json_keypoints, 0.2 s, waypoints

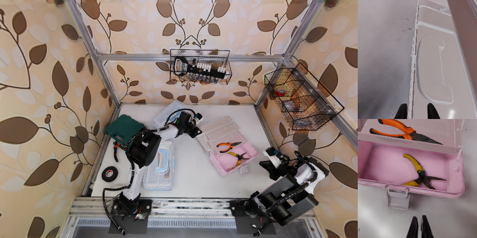R 183 -370 137, 59 45 -68, 60 -80 -1, 0. L 427 -66 80, 29 -74 -61, -81 -53 26, 19. Camera -130 60 882, 64 1 -77, 1 -100 0
{"right": {"points": [113.2, -423.5, 217.9, 177.4, -361.7, 136.9, 189.4, -377.7, 136.7]}, "left": {"points": [392.2, 22.3, 153.7, 410.7, -76.7, 85.5, 442.7, -55.8, 75.4]}}

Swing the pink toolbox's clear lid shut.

{"right": {"points": [113.1, -423.4, 217.9, 177.3, -361.6, 136.9, 189.4, -377.6, 136.7]}, "left": {"points": [367.5, 18.7, 202.5, 417.7, -65.5, 132.6, 434.1, -54.2, 133.6]}}
